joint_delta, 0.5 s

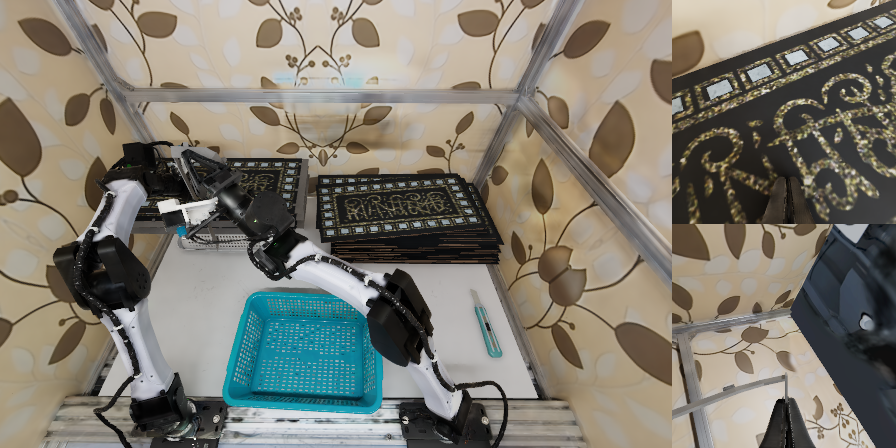R joints 56 126 114 46 0 -91, 351 209 491, 47 68 57, -32 -47 82, 1. L joints 15 127 123 -45 32 30, 574 359 222, 68 -38 -63, -49 -87 0, 0. Camera -56 -58 798, 64 1 -77, 1 -100 -1

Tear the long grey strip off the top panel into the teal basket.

R501497498500499500499 L503505490502489501500
